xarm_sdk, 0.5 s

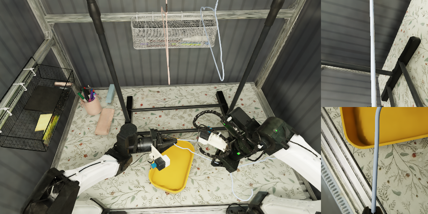R 130 -129 239, 2 45 -89, 80 -55 -25, 3. L 233 5 217, 15 -98 -11, -27 7 -96, 4. Camera -133 51 871, 64 0 -77, -3 -100 -3
right.set_servo_cartesian([129.7, -128.6, 238.5, -164.2, -21.7, 49.7])
right.set_gripper_position(31)
left.set_servo_cartesian([232.7, 5.4, 216.6, -96.7, -14.9, -169.5])
left.set_gripper_position(36)

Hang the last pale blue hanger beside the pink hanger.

right.set_servo_cartesian([129.8, -128.5, 238.6, -164.2, -21.8, 49.7])
right.set_gripper_position(430)
left.set_servo_cartesian([231.8, 4.9, 216.5, -96.7, -14.9, -169.5])
left.set_gripper_position(0)
